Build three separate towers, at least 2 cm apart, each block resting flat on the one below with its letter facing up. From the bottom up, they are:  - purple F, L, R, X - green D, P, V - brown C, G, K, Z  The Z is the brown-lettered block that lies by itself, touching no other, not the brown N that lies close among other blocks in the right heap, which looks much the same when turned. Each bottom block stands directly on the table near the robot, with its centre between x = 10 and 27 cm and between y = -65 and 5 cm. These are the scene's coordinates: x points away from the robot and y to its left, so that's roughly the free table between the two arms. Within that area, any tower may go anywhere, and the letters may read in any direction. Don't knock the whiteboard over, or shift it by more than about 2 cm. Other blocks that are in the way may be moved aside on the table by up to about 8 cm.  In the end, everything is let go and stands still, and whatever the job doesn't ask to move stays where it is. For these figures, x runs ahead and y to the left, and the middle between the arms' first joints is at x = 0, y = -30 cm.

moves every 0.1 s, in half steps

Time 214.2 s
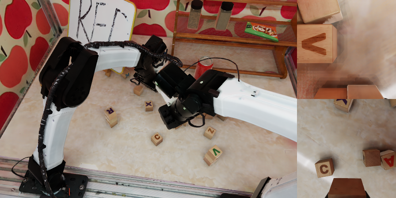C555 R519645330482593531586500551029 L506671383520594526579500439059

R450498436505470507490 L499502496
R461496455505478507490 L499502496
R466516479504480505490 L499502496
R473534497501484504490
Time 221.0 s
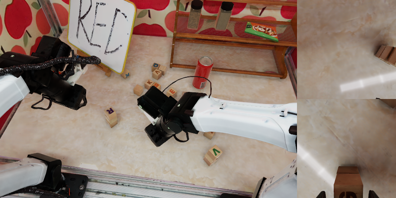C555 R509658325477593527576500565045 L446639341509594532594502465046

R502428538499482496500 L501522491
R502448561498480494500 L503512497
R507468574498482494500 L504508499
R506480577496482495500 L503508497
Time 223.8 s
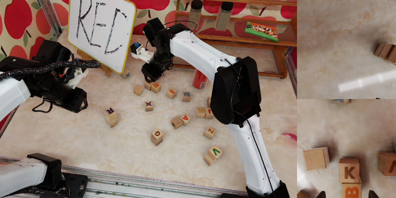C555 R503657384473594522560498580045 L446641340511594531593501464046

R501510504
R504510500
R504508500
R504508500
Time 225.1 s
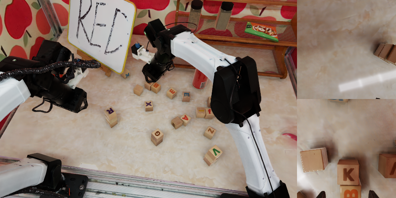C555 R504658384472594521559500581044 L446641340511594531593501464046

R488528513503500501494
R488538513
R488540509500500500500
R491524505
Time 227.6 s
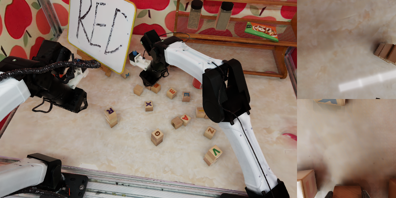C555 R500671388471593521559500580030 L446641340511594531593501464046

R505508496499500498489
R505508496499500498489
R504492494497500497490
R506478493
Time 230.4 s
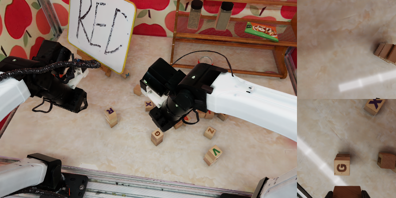C555 R512640326478594524575501566030 L446641340511594531593501464046

R490494497509506507490
R489500506508506505490
R488498509507504506490
R488498507507502506490
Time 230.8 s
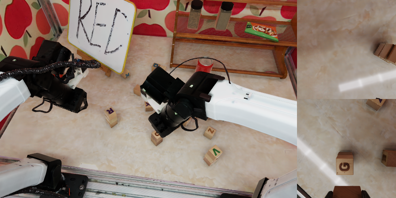C555 R512643324478594525577500564030 L446641340511594531593501464046

R488496507507502506490
R490498508506500504490
R493498509505500502490
R493498511
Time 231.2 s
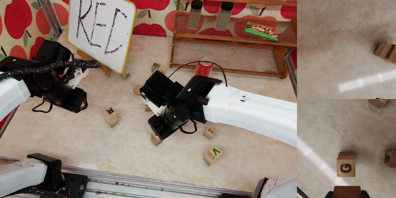C555 R512646323479595525577501564030 L446641340511594531593501464046

R495496510504500500490
R495490510
R493486511
R493484511506500504490
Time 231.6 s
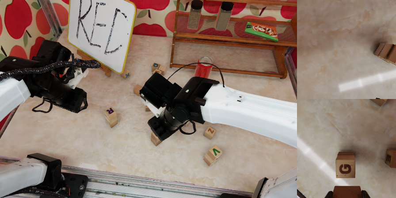C555 R512647323480595524577500564030 L446641340511594531593501464046

R493482511506500504490
R493482511506500504490
R495482510506500504490
R495482508506500504490
R495484508
R495484508
R494484507
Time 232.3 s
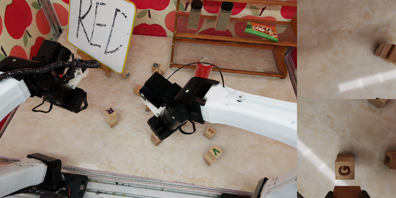C555 R512647324479595525577500564030 L446641340511594531593501464046

R495484504
R495486504
R498490501
R500494500
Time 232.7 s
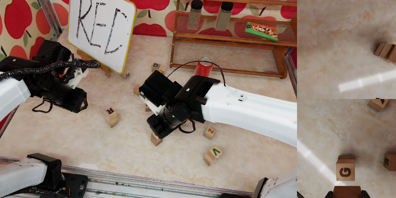C555 R511645325478594526577500564030 L446641340511594531593501464046

hold
hold
hold
hold
R486516509501498502490
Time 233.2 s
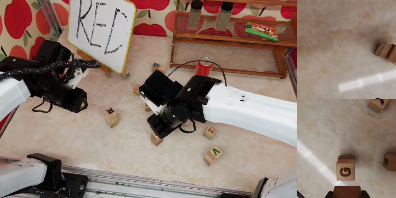C555 R511645325477594527576500564030 L446641340511594531593501464046

R473532519503498503490
R471548520
R478566515497500499490
R496566506495500493490
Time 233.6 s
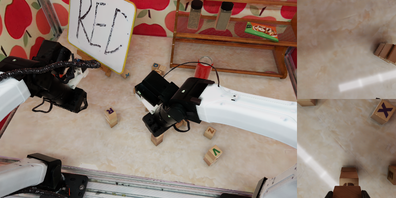C555 R507648328474592529576501565030 L446641340511594531593501464046

R507562495492500490490
R510548492493500492490
R508540493493500494490
R508536493493500494490
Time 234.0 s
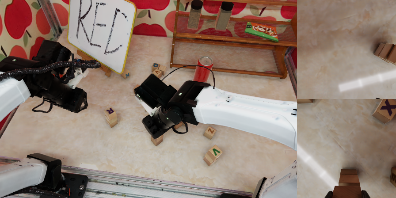C555 R507651328475592529576500565030 L446641340511594531593501464046

R508534493493500494490
R510534492493500492490 L508498503500504500514
R510534492493500492490 L518498508502510499514
R510534492493500492490 L536496516502520499508
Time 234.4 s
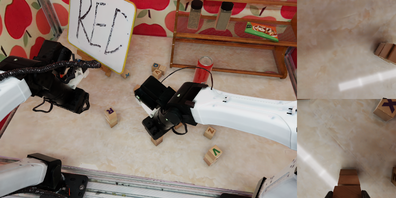C555 R507653327477593527576500565030 L446642340511595530593501463059

R506528493496500495490 L554492524504530499500
R503516497497500499517 L573488534507540497500
R500506500500500500517 L585484543511546494500
R499480498501500502513 L592482544511550494500
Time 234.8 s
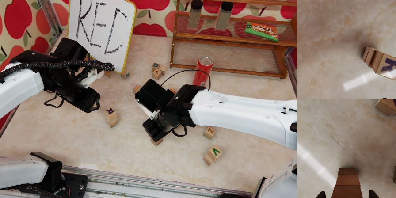C555 R508656327478594527576500565045 L455643343515596525585501447059

R498452501502500506500 L594484544511552494500
R501434497501498504500 L595486543511552494500
R500414496501496504500 L595490541508552493500
R521412492501488504500 L596492538508554493500
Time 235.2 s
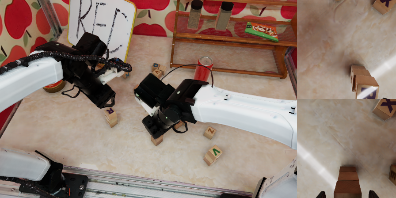C555 R507649327477593527575499566045 L468644348521596521569500428059

R544420487501482502500 L595494537508554493500
R575448484500478500500 L589496532508550493500
R588468484497476499500 L582498529507546491500
R590490479497476497500 L574498525507540491500
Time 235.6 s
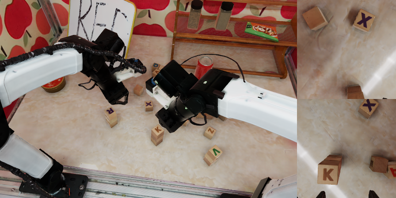C555 R518641328474592528571498571045 L479646353526595515551500414059

R588502477495476498500 L571500524507540491500
R583502477496474500500 L573502524507540491500
R580500480498476501500 L571504522505540492500
R578500481498474501500 L568512521505538492500
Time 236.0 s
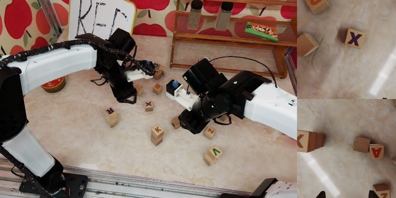C555 R533642328474593526565497576045 L487649356528595511536500407059

R578504481498474501500 L565516518505538492500
R575506482498474501500 L562518517505536492500
R573512485499476503500 L554520514505532492500
R572514488501476504500 L547522512505530492500
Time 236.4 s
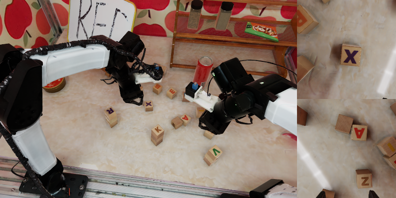C555 R547644328474593525561496579045 L493655358530595507523500403059

R567516490501478504500 L540520509503526492500
R555524494500480504500 L532516505502518493500
R540530498498484505500 L527510503500512494500
R530534501498488505500 L526504501500508494500
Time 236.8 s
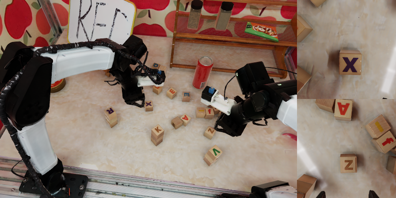C555 R559649329474594524558496581045 L494658358530595505517500401059

R516526503498490505500 L523502500500506494500
R501524504498492507500 L523500500500506494500
R493522503498494507500 L522498500500506494500
R490524502498496507500 L519498499500506494500
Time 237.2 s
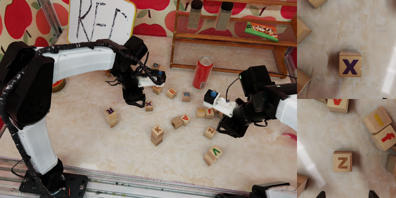C555 R561654330474594522556496583045 L495659358530595505516500401059

R490522502498498507500 L519498499500506494500
R490516502498500507500 L519496499500506494500
R490512497497500508500 L517498500500504496500
R489512493494500507500 L513496499
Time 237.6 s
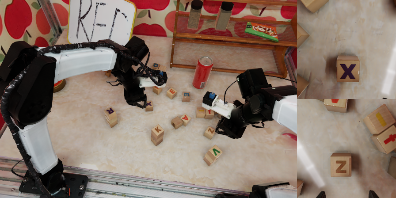C555 R561657331474594522556496583045 L496659358532595504514499401059

R489514487492500507500 L507496502
R489514487491500505500 L503496503
R489508487494500507500 L501496502
R489502489496500506500
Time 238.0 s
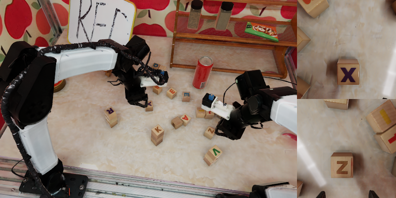C555 R561659330474594520556498583045 L497659358533594504514500401059

R490500491496502506500
R490500491496502506500
R490498491496502506500
R490498491496500506500
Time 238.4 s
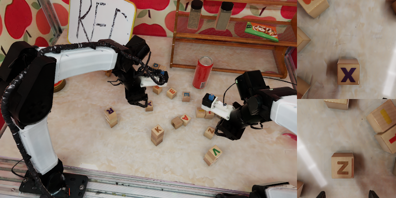C555 R561659330473594520557498582045 L497659358533594504514500401059

R493498492498500505500
R495500491
R497500493
R499498496
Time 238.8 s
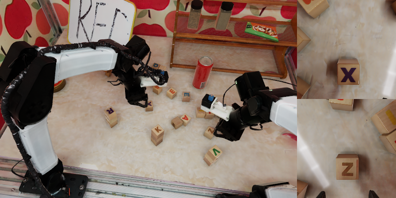C555 R560659329471594519557501582045 L497659358533594504514500401059

hold
hold
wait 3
R496510512503500501500
R489522521507502502500
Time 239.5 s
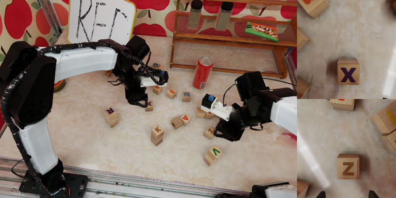C555 R560659329471594520557500582045 L497659358533594504514500401059

R489534517503502501500
R489542506497500499500
R496530506
R497518508
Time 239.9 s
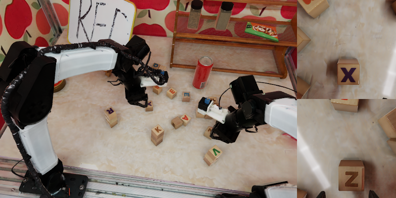C555 R558664329471594518556502583045 L497659358533594504514500401059

R502510510 L508516505502500499500
R501508508 L519530512505500496500
R502510506 L526548512
R502510506 L527566509
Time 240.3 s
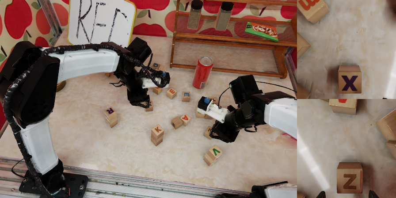C555 R558664330470594519556501583045 L500662359534594506513501401059

R503508503 L524568506
R503506503 L519560506500498500500
R497518514506502500500 L513544506500498500500
R489532528509504501500 L508536503499498503500
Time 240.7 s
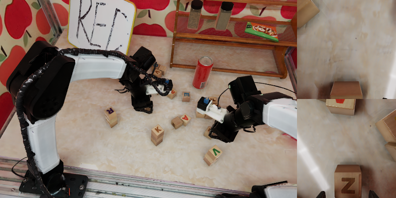C555 R557666331470594519557501582045 L502669358534594504512500401059

R487544518504502499500 L503526503
R489542511499500498500 L501520502
R495524508 L501516502
R499510509 L499514503
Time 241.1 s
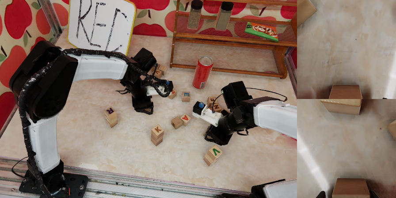C555 R556673331471594518557502582045 L502671358533594504512500401059

R501500508 L499514503
R502498506 L499512503
L498510501500498500460
L497506499500500500460
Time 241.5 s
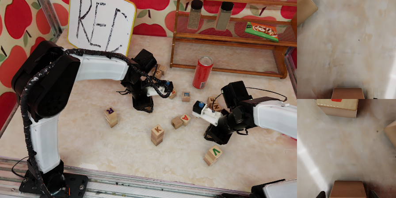C555 R556673332471594519557501582045 L502672359533594504513500401035

L499502498500500500477
L499500498500500500489
L499502498500500500489
L499500498500500500489
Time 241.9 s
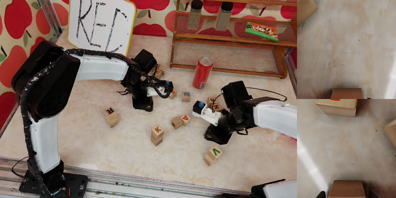C555 R556673332471594519557501582045 L502672359533594504513500401030

R500498500500500500473
R500498500500500500473
R500498500500500500485
R500498500500500500489
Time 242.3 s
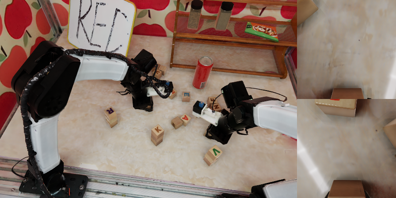C555 R556673332471594519557501582030 L502672359533594505513500401030

R500498500500500500489
R500500500500500500489
R499480503503500501490 L501472502501500497490
R500460504 L505442507505500496490
R501438497500502500490 L501424502503498497490
R502424495500504500490 L498404501502496499490
R502410489496510500490 L497378503503486497490
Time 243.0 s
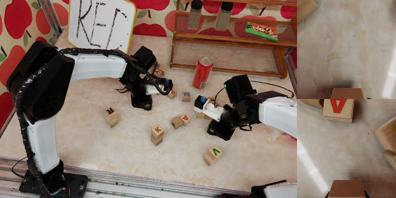C555 R556664332471593521558500582030 L502667358532595504515499401030

R505402479490516497490 L494364500503476497490
R490388478493524498490 L476356488501468497490
R474378476495528498490 L462352478501464497490
R449390472493530498490 L436364462500462500490
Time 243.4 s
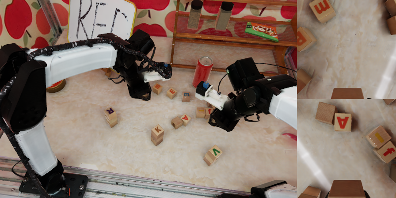C555 R552646332473593524564499577030 L499648356532594510528500404030

R434404474493532498490 L420378451500462500490
R431432475493530498490 L414406449498466501490
R434450478493530498490 L414434449496470501490
R439462485496530500490 L414456454495472504490
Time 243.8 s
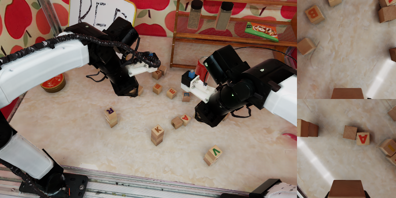C555 R539634327474594524570501572030 L488634348531594515542501409030

R459472494497524499490 L437472468495478504490
R452476497503520501490 L442472471498480501490
R441478497503518501490 L440472471502480499490
R423476495505514502490 L429470465502478499490
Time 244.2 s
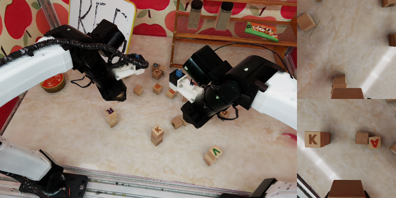C555 R529631325476594525574501567030 L479633343528595516550500414030

R438478500506512504490 L443468474504482499490
R441490503506512504490 L445476480505482496490
R439500504506510504490 L446488482505482496490
R429504505506508504490 L446494482505480496490
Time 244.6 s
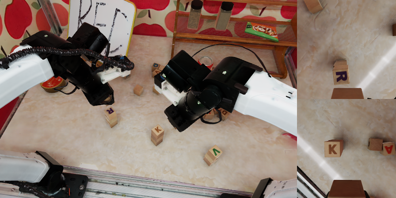C555 R520631322477594525575501566030 L470632339527594519558500418030

R446500510507506506490 L464486490507486497490
R461504517507506506490 L483494500507488497490
R471510520508506505490 L492506507507490497490
R471518520508504503490 L493512509507490495490
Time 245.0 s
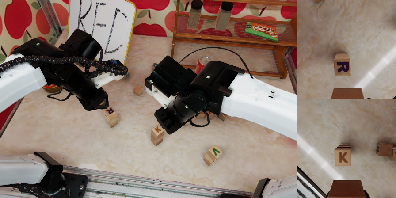C555 R515633322477594525576502565030 L467634337525595520562500421030

R474522516505502502490 L497504514509490495490
R483522513 L502494516509492495490
R491520510504500499490 L502492516507494495490
R492518507 L501496513506496498490
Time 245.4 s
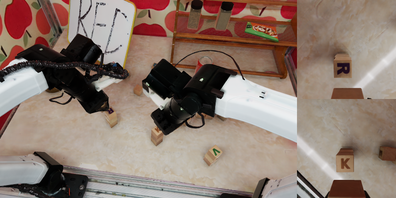C555 R513636323477594525576501565030 L467637337525594521564500423030

R494518507 L502502510502498499490
R496518506503500497490 L501504508
R497516508 L502500510
R495510508 L502494510
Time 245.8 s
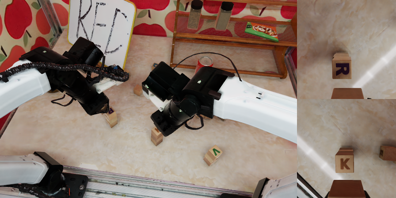C555 R513637322478594525576501565030 L467639337524595519564499423030

R495508508 L502488510
R495506508 L502488510
R495508508 L502488510
R495508508 L501488508
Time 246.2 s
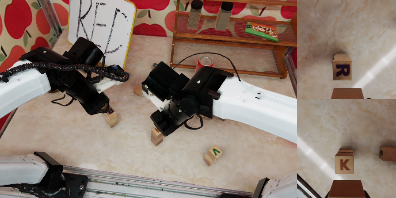C555 R513638323478594526576500565030 L467639337525595520564500423030

R496506506 L501490508
R497502503 L500490506
L500490506
L501490504
